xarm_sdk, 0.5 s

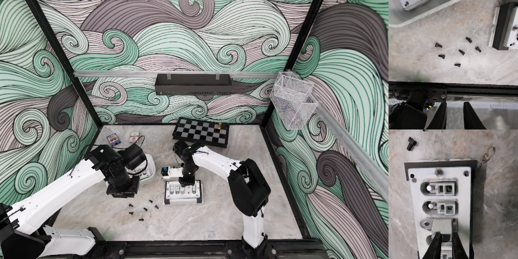R 255 -22 94, -9 25 -96, 100 0 -9, 13. L 156 177 200, 0 1 -100, 4 -100 -1, 20. Camera -123 -65 854, 69 -1 -72, 0 -100 1
right.set_servo_cartesian([255.0, -22.1, 93.6, -174.6, -14.3, 88.7])
right.set_gripper_position(126)
left.set_servo_cartesian([156.0, 177.5, 199.8, -179.5, -0.1, 2.3])
left.set_gripper_position(192)

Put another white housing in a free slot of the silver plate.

right.set_servo_cartesian([257.6, -23.5, 93.0, -174.7, -14.6, 88.6])
right.set_gripper_position(0)
left.set_servo_cartesian([155.8, 177.6, 199.8, -179.5, -0.1, 2.3])
left.set_gripper_position(187)
